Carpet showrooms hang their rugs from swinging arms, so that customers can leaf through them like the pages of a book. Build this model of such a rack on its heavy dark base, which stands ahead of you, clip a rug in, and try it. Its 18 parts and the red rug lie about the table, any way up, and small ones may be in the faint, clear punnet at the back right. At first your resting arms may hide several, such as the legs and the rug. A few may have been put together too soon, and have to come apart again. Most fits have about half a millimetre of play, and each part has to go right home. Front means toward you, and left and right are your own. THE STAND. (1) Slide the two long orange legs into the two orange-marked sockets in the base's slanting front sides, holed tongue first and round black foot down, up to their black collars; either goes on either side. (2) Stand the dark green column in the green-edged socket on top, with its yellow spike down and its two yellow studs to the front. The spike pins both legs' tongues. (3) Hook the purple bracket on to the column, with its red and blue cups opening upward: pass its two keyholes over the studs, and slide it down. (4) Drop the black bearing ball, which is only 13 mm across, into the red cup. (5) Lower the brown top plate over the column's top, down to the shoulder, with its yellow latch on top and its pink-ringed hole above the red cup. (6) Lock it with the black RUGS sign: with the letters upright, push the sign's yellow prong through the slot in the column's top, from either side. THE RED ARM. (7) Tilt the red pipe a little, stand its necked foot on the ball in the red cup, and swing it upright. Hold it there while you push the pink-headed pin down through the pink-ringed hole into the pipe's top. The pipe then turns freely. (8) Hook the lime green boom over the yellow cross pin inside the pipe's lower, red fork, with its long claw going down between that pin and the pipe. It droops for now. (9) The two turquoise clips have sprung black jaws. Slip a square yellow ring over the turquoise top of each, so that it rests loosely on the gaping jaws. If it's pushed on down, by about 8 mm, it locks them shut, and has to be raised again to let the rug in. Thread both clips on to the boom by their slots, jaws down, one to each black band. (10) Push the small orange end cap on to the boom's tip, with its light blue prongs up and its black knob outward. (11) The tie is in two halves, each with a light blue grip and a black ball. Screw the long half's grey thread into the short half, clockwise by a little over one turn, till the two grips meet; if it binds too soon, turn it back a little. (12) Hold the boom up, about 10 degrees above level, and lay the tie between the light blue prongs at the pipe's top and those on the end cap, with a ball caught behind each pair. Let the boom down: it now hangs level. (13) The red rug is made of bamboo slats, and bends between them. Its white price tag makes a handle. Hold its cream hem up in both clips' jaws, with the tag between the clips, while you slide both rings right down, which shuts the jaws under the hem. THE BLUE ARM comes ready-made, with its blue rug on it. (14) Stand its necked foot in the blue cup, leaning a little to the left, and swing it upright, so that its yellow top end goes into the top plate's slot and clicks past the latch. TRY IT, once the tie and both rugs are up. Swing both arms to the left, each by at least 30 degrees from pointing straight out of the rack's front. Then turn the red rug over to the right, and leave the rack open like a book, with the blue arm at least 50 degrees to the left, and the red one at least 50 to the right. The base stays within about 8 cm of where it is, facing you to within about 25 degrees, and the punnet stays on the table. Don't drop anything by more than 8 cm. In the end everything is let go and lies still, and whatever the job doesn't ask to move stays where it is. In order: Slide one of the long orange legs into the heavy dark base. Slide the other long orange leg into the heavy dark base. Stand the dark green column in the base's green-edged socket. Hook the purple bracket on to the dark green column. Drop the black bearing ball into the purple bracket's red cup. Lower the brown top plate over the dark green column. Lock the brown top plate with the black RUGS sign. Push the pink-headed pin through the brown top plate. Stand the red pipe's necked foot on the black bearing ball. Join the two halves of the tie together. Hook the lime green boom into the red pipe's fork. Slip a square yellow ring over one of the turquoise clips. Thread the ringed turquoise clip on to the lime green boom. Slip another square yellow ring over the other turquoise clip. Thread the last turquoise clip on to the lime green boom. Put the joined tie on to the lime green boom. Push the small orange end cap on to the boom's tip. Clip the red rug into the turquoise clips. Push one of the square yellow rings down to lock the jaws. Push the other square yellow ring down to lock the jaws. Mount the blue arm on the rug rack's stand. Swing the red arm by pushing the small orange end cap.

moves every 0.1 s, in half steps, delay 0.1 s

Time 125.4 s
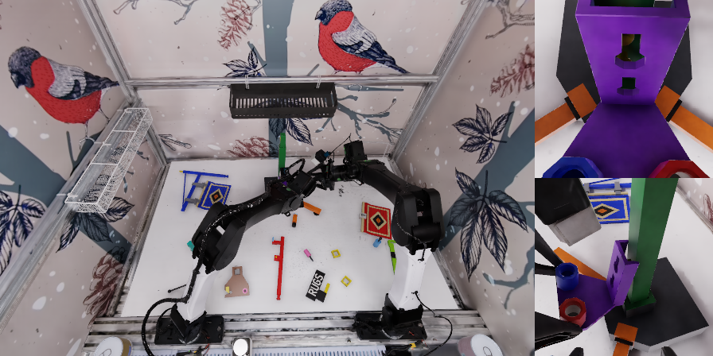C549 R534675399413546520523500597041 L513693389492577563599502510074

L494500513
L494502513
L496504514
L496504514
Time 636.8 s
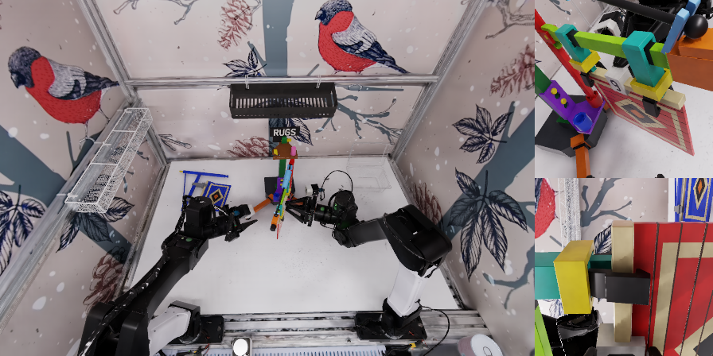C549 R513675368403503526502600499026 L487667352580535548536535414028

L496524454468548523505
L498518455468550517505
L502510461469550510500
L506504463470550504500
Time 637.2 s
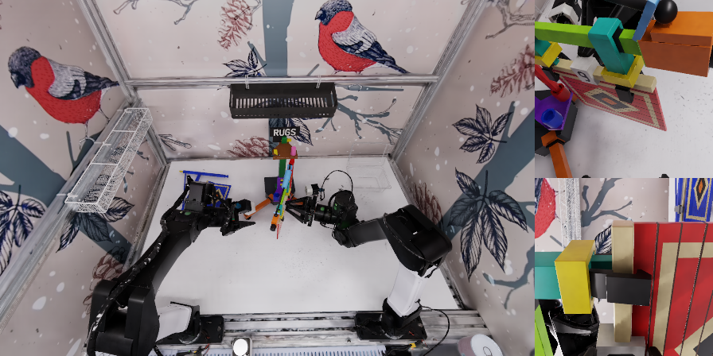C549 R513675368403502526502600499026 L486668352582550526514527405033

L515496472469550495500
L521492479468548488500
L527486488467544481500
L529482493469538477500
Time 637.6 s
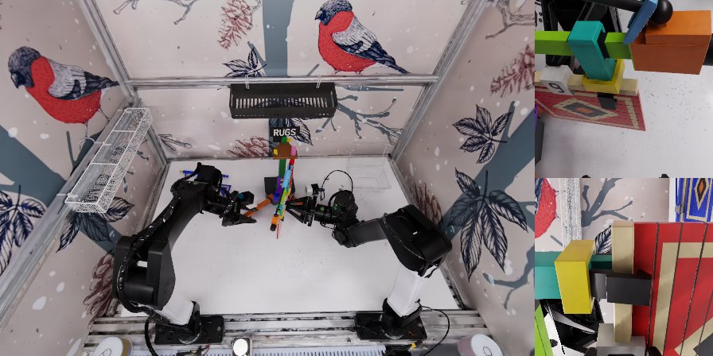C549 R513675368403502526502600499026 L489669354584554501491516402033

L527478488471530476500
L524476487476520476506
L523474484477516479506
L521474488479512479500
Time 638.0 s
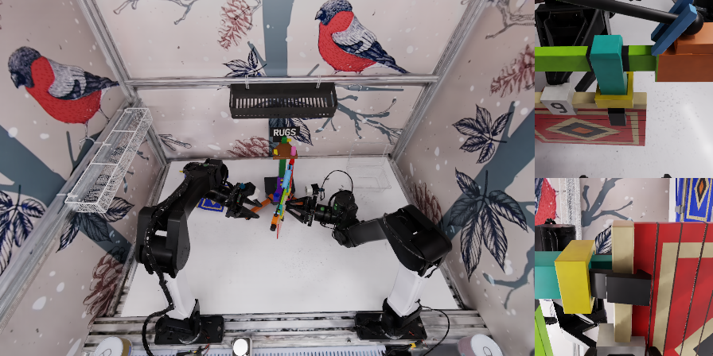C549 R513675368403502526502600500026 L492668358587547485479508403037

L521476492480510482500
L518480490479508484500
L517480492481506485500
L519482493481506485500
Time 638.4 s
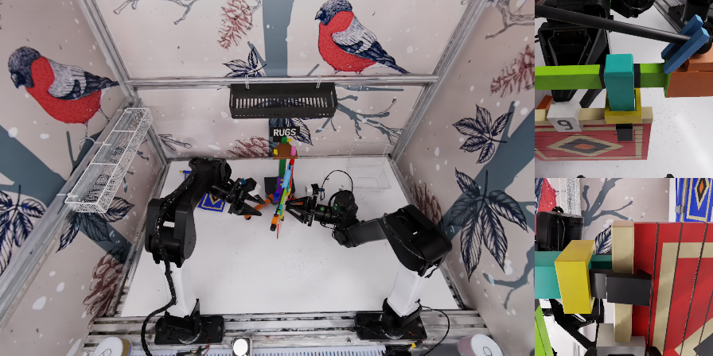C549 R513675368403502526502600500026 L494667359588542479474506404038

L517482492481504485500
L513484491482504487500
L508484486483502490500
L507484485486500492500
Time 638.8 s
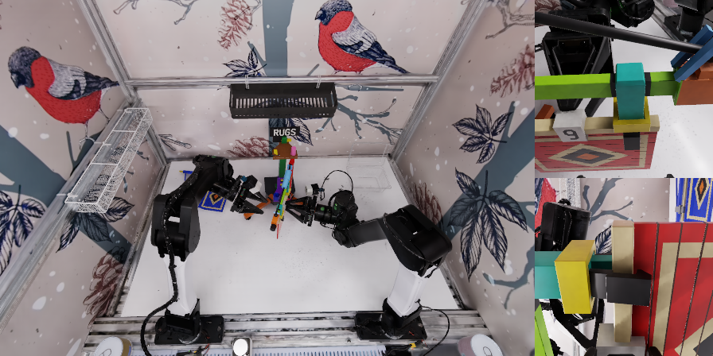C549 R513675368403502526502600500026 L495667361589538475472505404038

L507486485485500493500
L507486485485500493500
L507488485485500493500
L505490489487500494500
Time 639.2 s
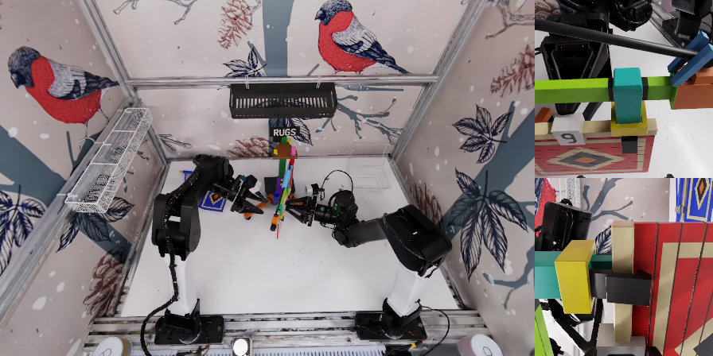C549 R513675368403502526502600500026 L495666360590536474471504404038

L503494493491498496500
L502496496494498499500
hold
hold
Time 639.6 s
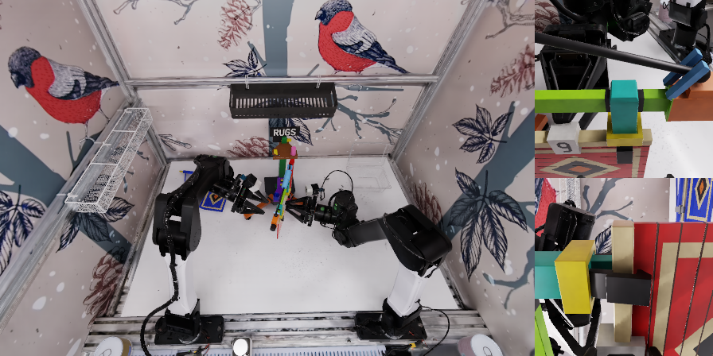C549 R513675368403502526502600500026 L496665359590533473472501404038

hold
L519508493
L535514490
L542516490
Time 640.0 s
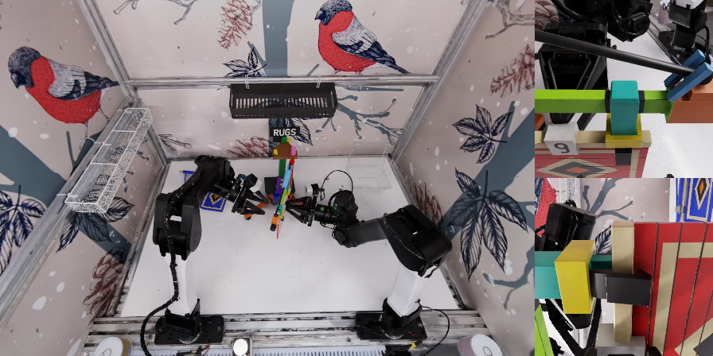C549 R513675368403502526502600500026 L497666358590533472472497404038

L539504496508498497500
L530494502511496494500
L524492504513496495500
L522492505512496497500
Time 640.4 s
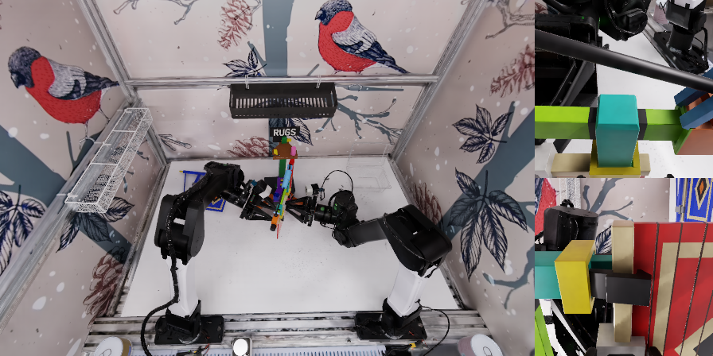C549 R513675368403502526502600500026 L503670356590533471471494405038

L516490507512498497500
L515488507511498496500
L514488504511498496500
L514490502511498496500
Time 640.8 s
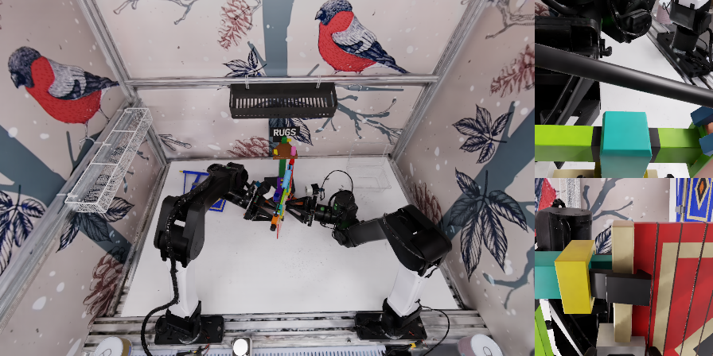C549 R513675368403502526502600500026 L506671356590533471471494404038

L507488503512498497500
L502486505512498497500
L497486507512498497462
L495486506512498499462
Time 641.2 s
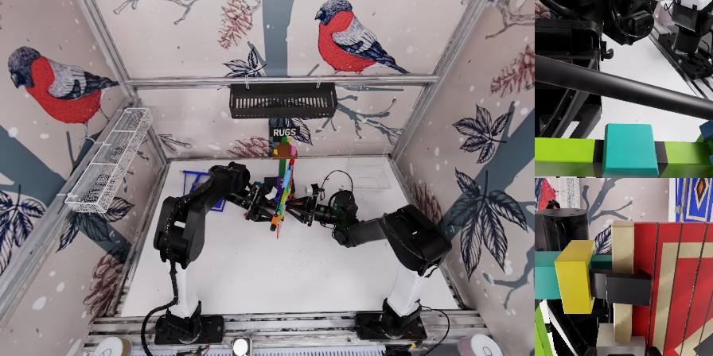C549 R513675368403502526502600500026 L508671355590533472472495404032

L495486506510498498475
L496484505510498498475
L496484505510498498475
L496486505512500499490
L496486505512498499490
L496486505510500498490
L498490504510500498490
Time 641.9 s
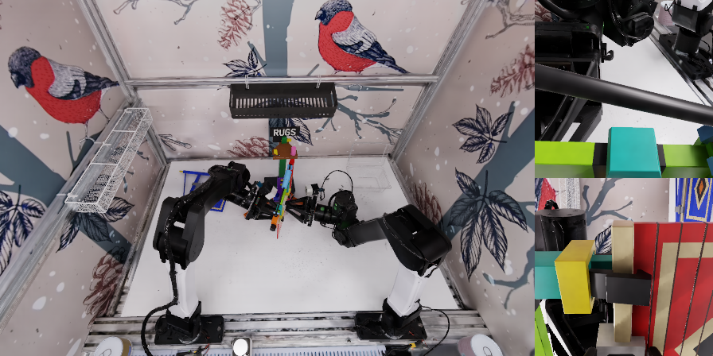C549 R513675368403502526502600500026 L508670355590533472472496404026

L498498504
L498502504
hold
hold
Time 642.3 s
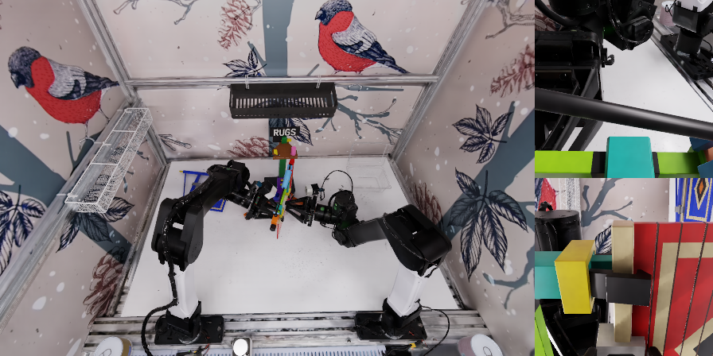C549 R513675368403502526502600500026 L508669355591533473472498404026

hold
L497510501
L496516500500500504490
L494528499499500508490
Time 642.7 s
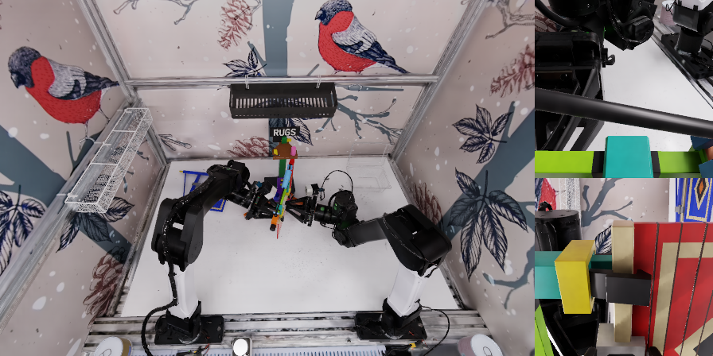C549 R513675368403502526502600500026 L508669356591533473472500404026

L493536501499500513490
L491546500497500516490
L491550500494498517490
L490556498493498521490
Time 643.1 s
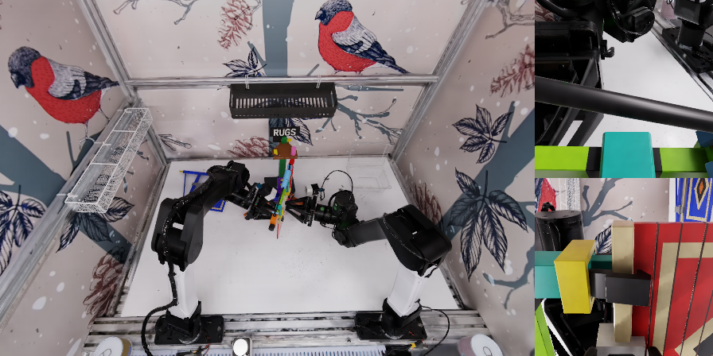C549 R513675368403502526502600500026 L507671356590535473472500404026

L490562498494500524490
R501496498 L489564500493500525490
R501494498 L489562500493500525490
R501494498 L487568499492500527490
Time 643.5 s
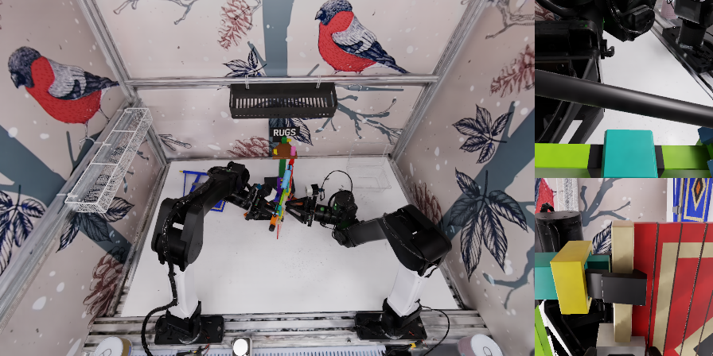C549 R513676368403503526503600499026 L507671356590534474472501404026

R501494498 L486574498491500529490
R501494498 L486578498492500532490
R499496497 L484584497492498533490
R501494498 L484584497492498533490
R501494498 L484582497490500533490
R501494498 L484578497490500533490
R499494497 L481578498490500533490
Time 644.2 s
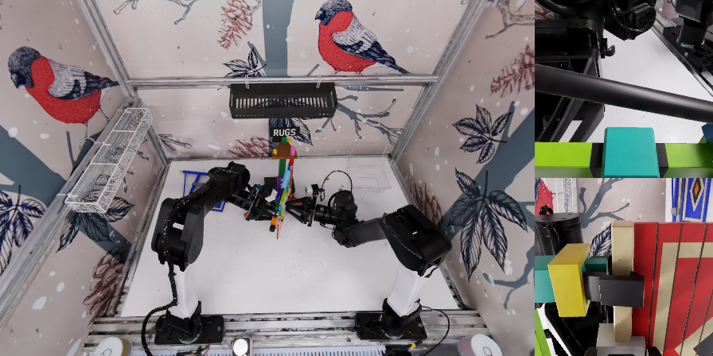C549 R513676368404503526503600499026 L508672356590534474472501404026

R499492497 L481578498490498533490
R499494497 L482578496490498533490
R501494498 L482578496490498533490
R501494498 L481578498490500533490
R500494500 L481578498492500533490
R498494499 L481578498492498533490
R498494499 L483564499490498526490
R500494500 L484550502491498520490
R500494500 L488536501493498515490
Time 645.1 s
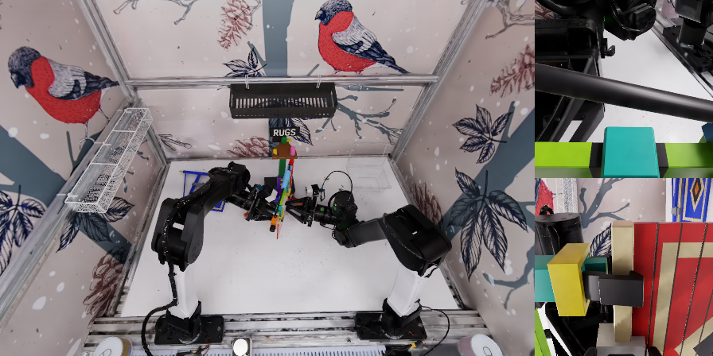C549 R513676368404503526503600499026 L508672356590534474472501404026

R500496500 L491524500494498508490
L493510501494498504490
L496500500496498498490
L495506502496498500514
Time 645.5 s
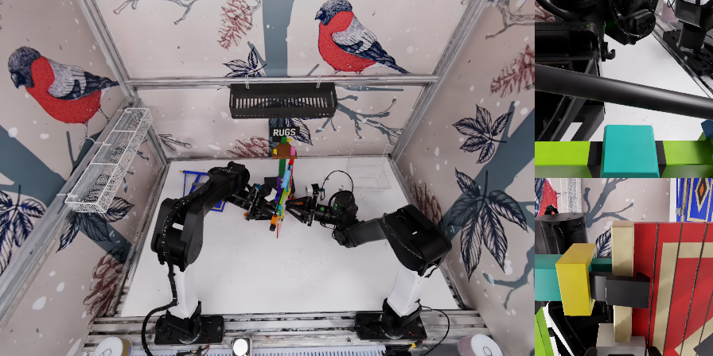C549 R513675368404501526502600500026 L508671356591532474472501404026

R500506500 L495508502497498503513
R500510500 L495512502496498505512
R499510502 L497514501496500505500
R499510502 L498514499496500505500
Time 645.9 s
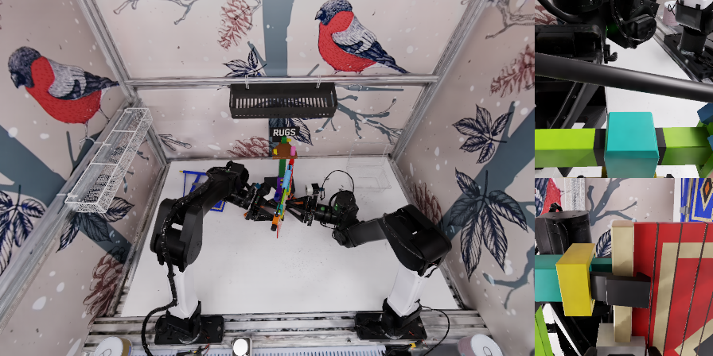C549 R513674368403500526501600501026 L507670356591531474472502404038

R499510502 L498514499496500505500
R499510502 L488508503496498505500
R499510502 L478502505496498505500
R501508503 L465492509
R501506503 L465484510
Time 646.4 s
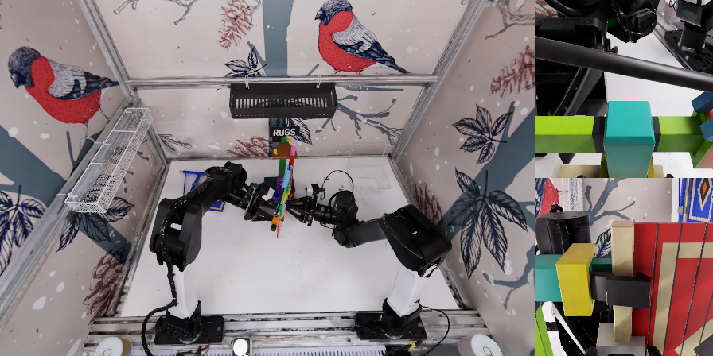C549 R513674368403501526501600500026 L505670356591533475474501404038

L474488508
L479494502493504501500
L484498497491504500500
L483496499491504500500
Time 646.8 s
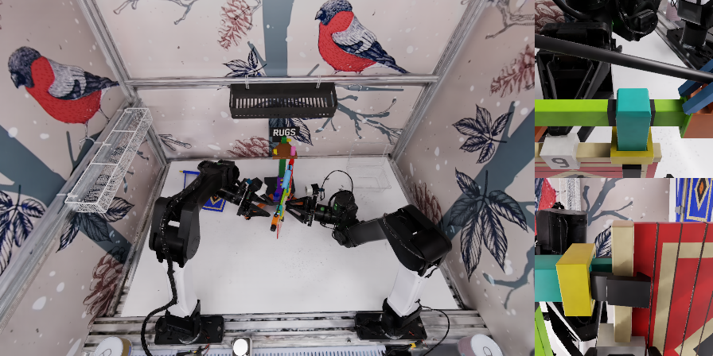C549 R513675368403502526502600500025 L500667359591534476474503403038

L483496499491502500500
L485496500493502501500
L487498501493502501500
L486498502493502501500
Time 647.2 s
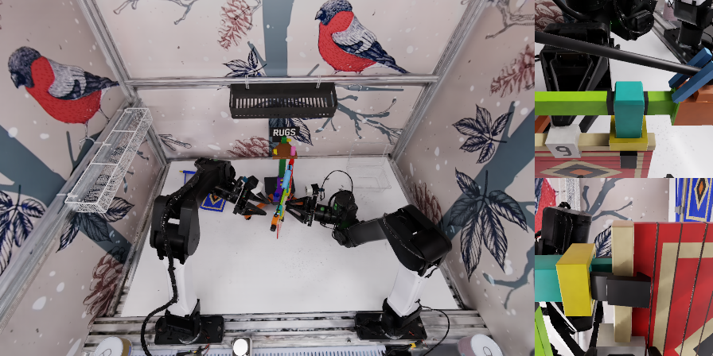C549 R513675368403502526502600500025 L497666359591534476473502404038

L490500502491502500500
L496502500491500500500
L501504498491500500500
L503504499492500499500
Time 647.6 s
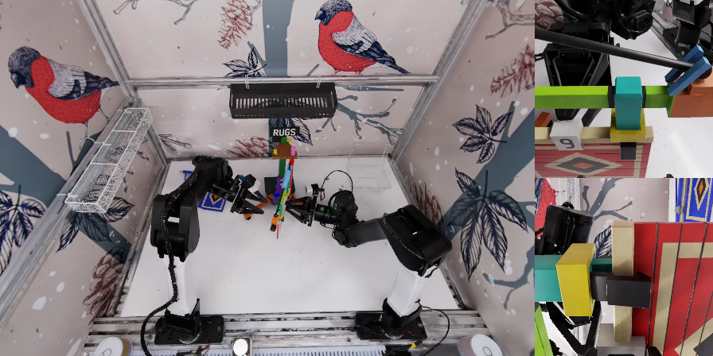C549 R513675368403502526502600500025 L495665359591534475473502404038

L503504499492500499500
L503504499492500499500
L503504499494500499500
hold
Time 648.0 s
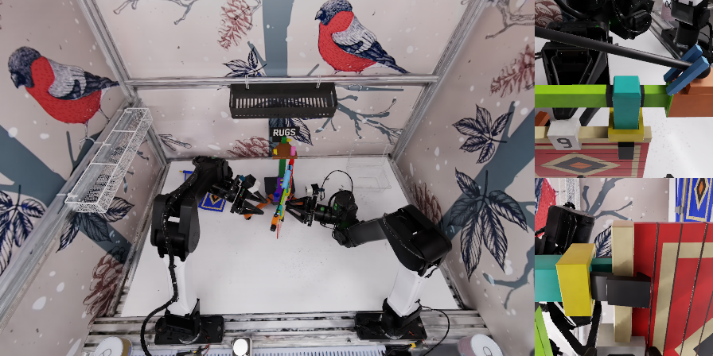C549 R513675368403502526502600500026 L495665359591534475473501404038

hold
hold
hold
hold
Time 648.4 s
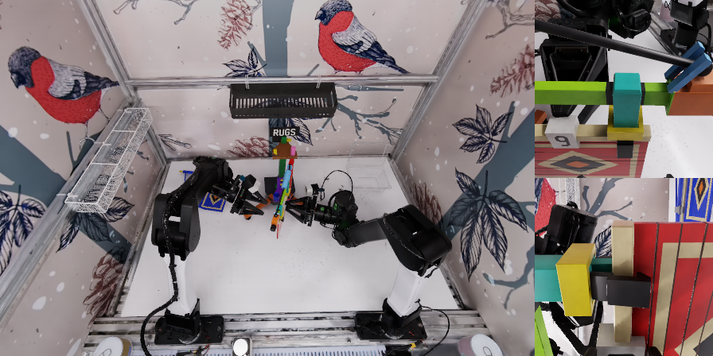C549 R513675368403502526502600500026 L495666359591533474473499404038

L523504493
L539508487499502497500
L547510484
L547504484
L538494489508500497500
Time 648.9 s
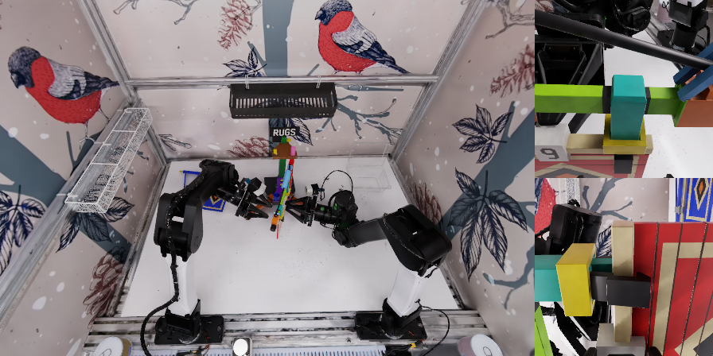C549 R513675368403502526502600500026 L500669357590533472471496404038

L531488494509498495500
L526486496509498495500
L519486497508498497500
L517486497508498497500
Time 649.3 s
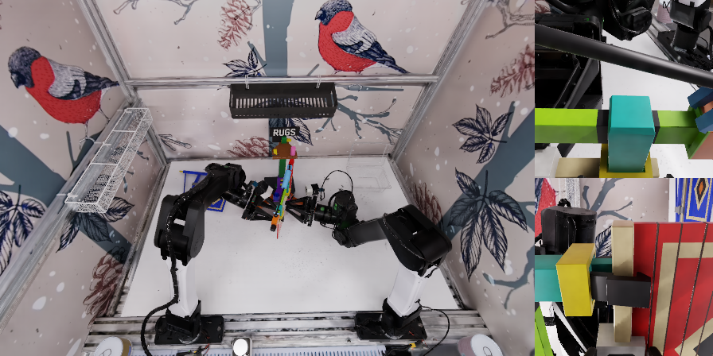C549 R513675368403502526502600500026 L505671356590533472471496404038

L516486494508498497500
L518488490508498497500
L511484494508498497500
L505482498508498497500
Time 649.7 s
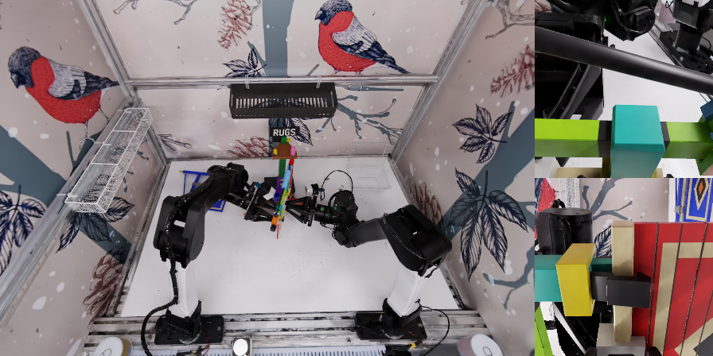C549 R513675368403502526502600500026 L506672356590533473472496404038

L503482497508500497462
L502482496508500497462
L502482496508500497475
L502482496508500497475
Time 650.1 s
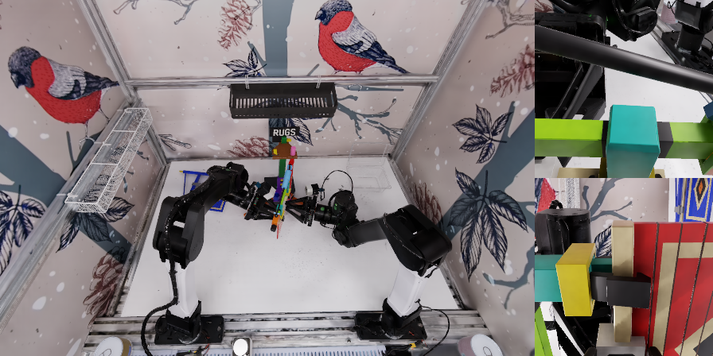C549 R513675368403502526502600500026 L506672356591533473473496404026

L502482496508500497475
L502482496508500497490
L502484496508500497490
L502488496505500498490
L502496496
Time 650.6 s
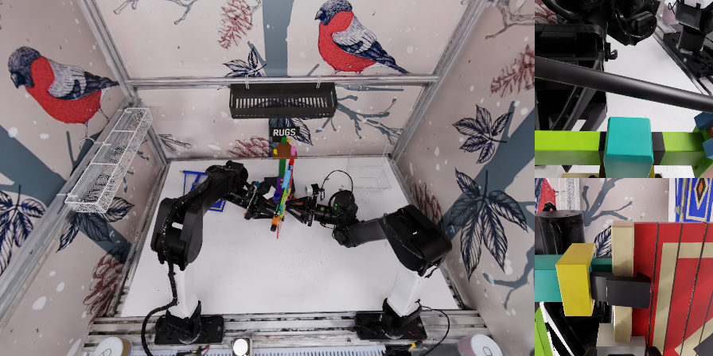C549 R513675368403502526502600499026 L506669356591533474473499404026

hold
L501504498
hold
hold
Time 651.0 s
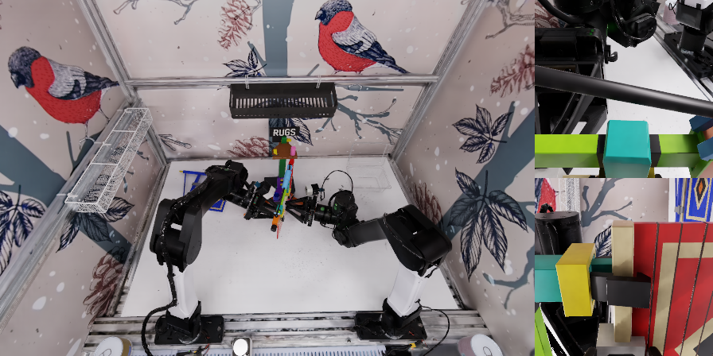C549 R513675368403502526502600499026 L507669356591533475473500404026

L501510498
L501516498498502504490
L498528499499500508490
L496536500499500513490
L493546501497500516490
L492550503498500519490
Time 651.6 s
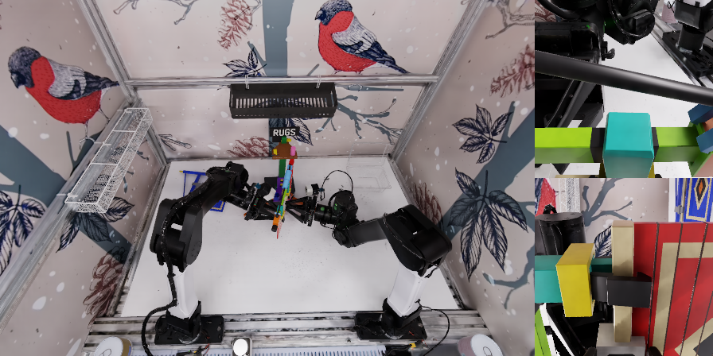C549 R513675368403502526502600499026 L507671355591533474473499404026

L489556504497500521490
L489564504496500524490
L487572505497500527490
L485578504496500529490
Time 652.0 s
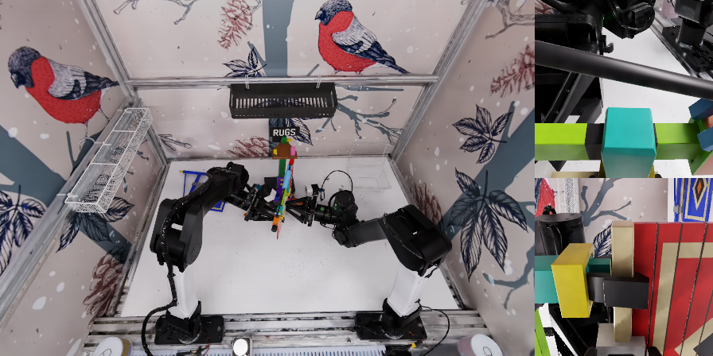C549 R513675368403503526503600499026 L507672355590535474473499404026

R500496500 L485580504495500531490
R500494500 L485578504494500528490
R500494500 L483584503493498530490
R500494500 L483588503494498532490
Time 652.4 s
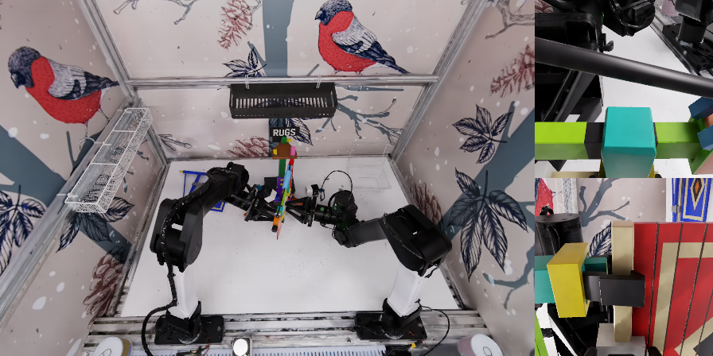C549 R513676368403503526503600498026 L507672355590536474473499404026

R500494500 L481594503493498534490
R498490499 L479594502493500536490
R499490497 L479594502493500536490
R499490497 L479594502493500536490
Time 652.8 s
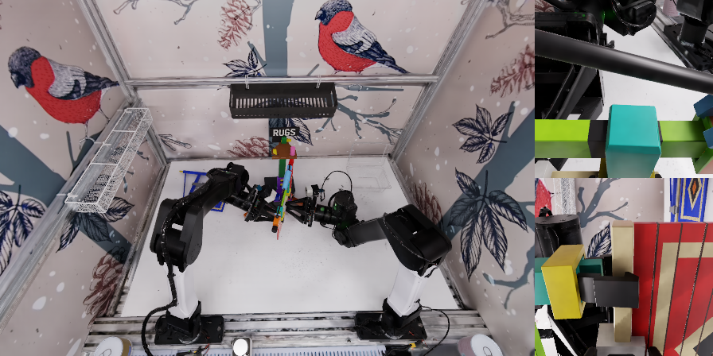C549 R513676368404504526504600498026 L507673355590535474473499404026

R499490497 L479594502493500536490
R499490497 L479594502493500536490
R499490497 L479594502493500536490
R499490497 L479594502493500536490
R498490499 L479594502493500536490
R498490499 L479594502493500536490
R498490499 L479594502493500536490
R498490499 L479594502492500538490
R498492499 L481576503493500530490
R498492499 L485558504495500522490
R498492499 L489542504495500515490
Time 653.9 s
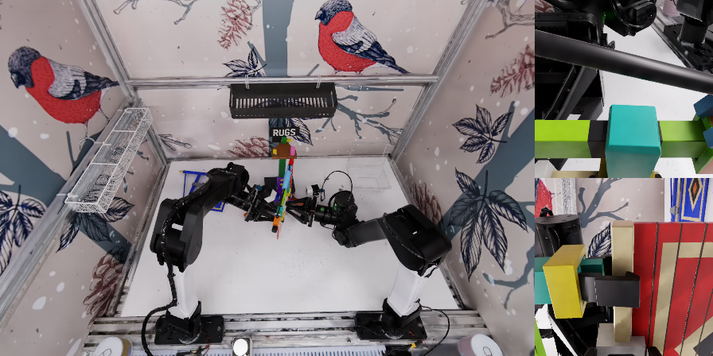C549 R513676368404504526503600498026 L507673355590535474473499404026

R498494499 L494526504497500507490
L497512503497500501490
L501500503499502497490
R498504499 L501506503500502500514
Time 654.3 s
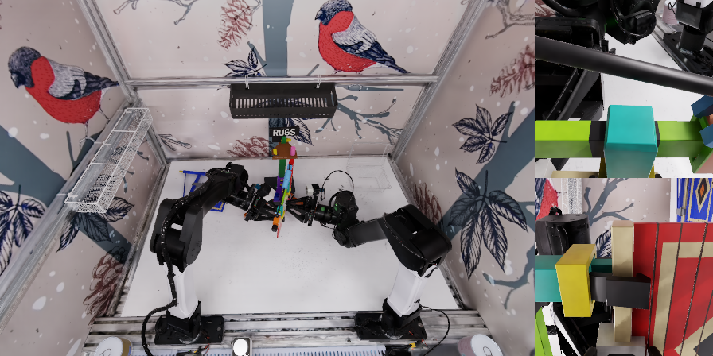C549 R513674368404501526501600501026 L507671355591531474473499404026

R498508499 L501510503501502503513
R498512499 L501514503502502505512
R498512499495500496490 L500518504504502506500
R498512499495500496490 L500518504504502506500
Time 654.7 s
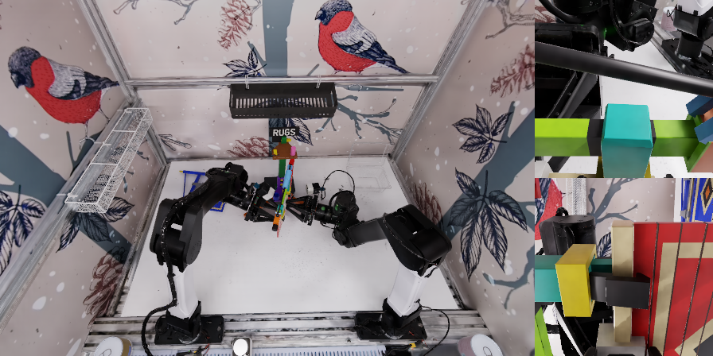C549 R513674368404500527500600502026 L507670355592529474473498404037

R498512499495500496490 L500518504504502506500
R498512499 L490512508502500505500
R500510500 L480506511501500507500
R502510501 L467496516
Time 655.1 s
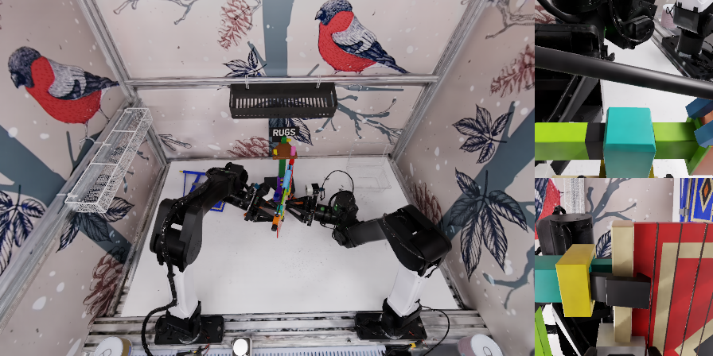C549 R513674368404501526501600501025 L507670355592531474472500404037

R505512504 L458492516
R506514505 L459494512
R505516504 L460494506495498502500
R505516504 L468494503493498501500
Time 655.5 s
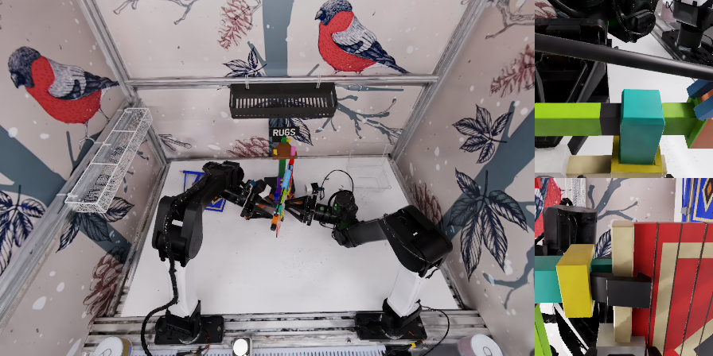C549 R512673368403501526501600502025 L503668357591533474472501404037

R505514502 L469492506
R505512502 L470492508494498499500
R502510501 L470492508
R502510501 L473492507
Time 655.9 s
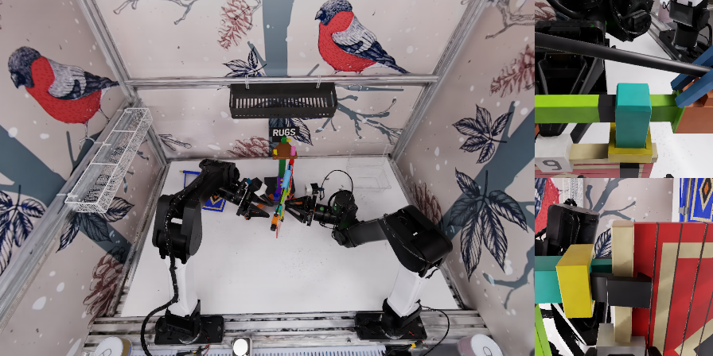C549 R512674368403501526502600501025 L500667358591533473471501404037

R502510501 L473492506493498501500
R503508499 L478494505495496502500
R503508499 L481498503493496501500
R502508501 L486500502493496501500
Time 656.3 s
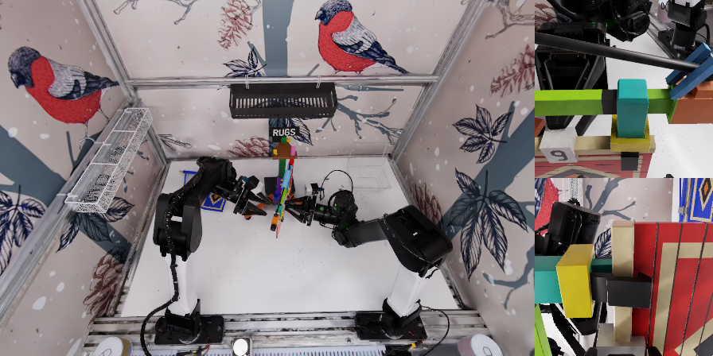C549 R512674368403501526502600501025 L498666358590533473471501404037

R502508501 L486500502494496499500
R500508500 L488500503494496499500
R501508498 L487500505494496499500
R501508498 L489502504494496499500
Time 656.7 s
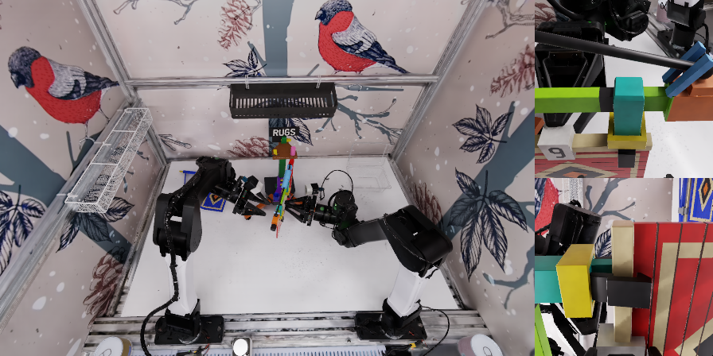C549 R512674368403501526502600501026 L497666358590533473471501404037

R501508498 L495502502
R500506500
hold
hold
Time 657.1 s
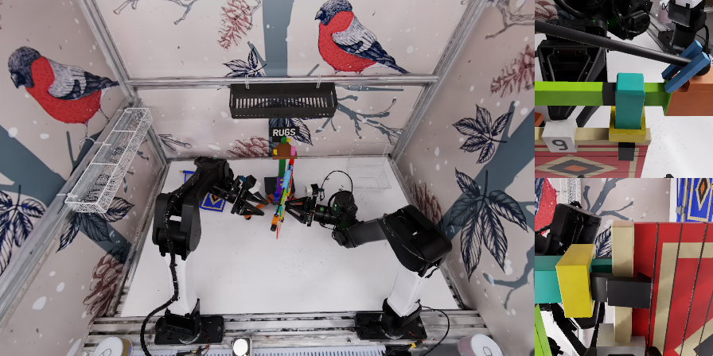C549 R512675368403502526502600500026 L496666359591533473472499404037

hold
hold
L521502492
L537506486503500499500
L543506482
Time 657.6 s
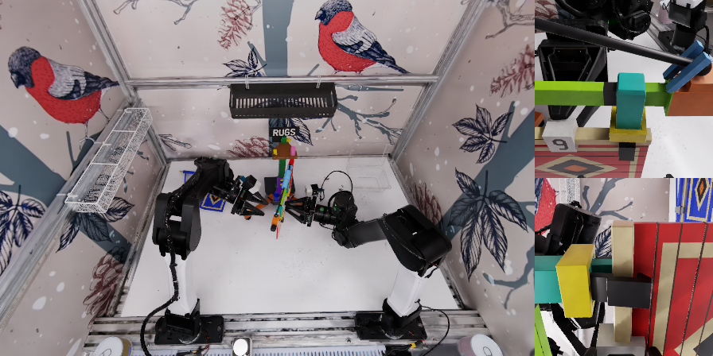C549 R512675368403502526502600500026 L496667358591532473473497404037

L547494484508502497500
L541482492512500497500
L532482497511498496500
L528486495509498495500
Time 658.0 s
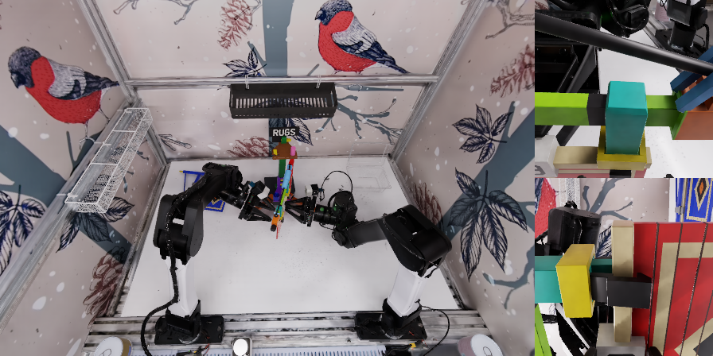C549 R512675368403502526502600500026 L502671356590533471471496404037

L521482496509498495500
L521482496509498495500
L521480496509498495500
L522478495509500495500
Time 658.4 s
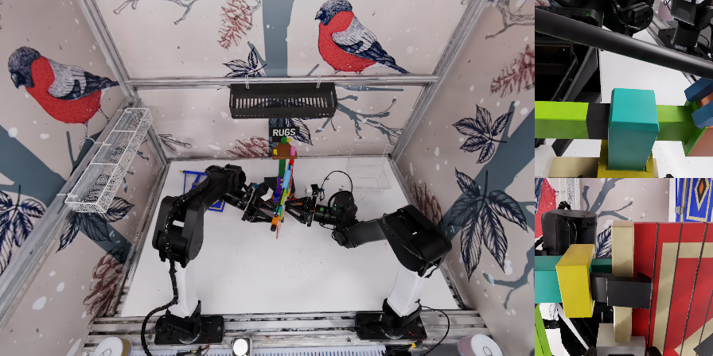C549 R512675368403502526502600500026 L505672355590534472472495404037

L517476497509500495500
L509476500509500495500
L505474498510500493462
R498498499 L504474495510500493462
